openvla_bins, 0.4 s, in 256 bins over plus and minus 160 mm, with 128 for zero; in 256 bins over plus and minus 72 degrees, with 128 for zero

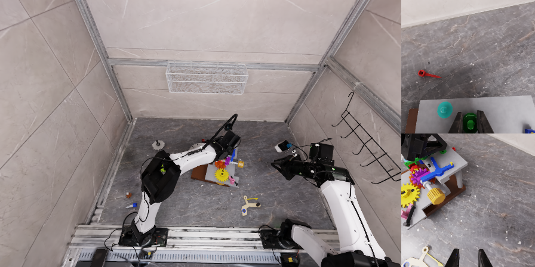R 334 134 725, -46 -1 89, 80 -45 41, 20. L 125 54 867, 19 -12 97, 96 23 -15, 15. Camera 849, 3 -65 -76

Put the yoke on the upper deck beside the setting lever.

128 128 128 128 128 128 53 128 130 130 128 128 128 0
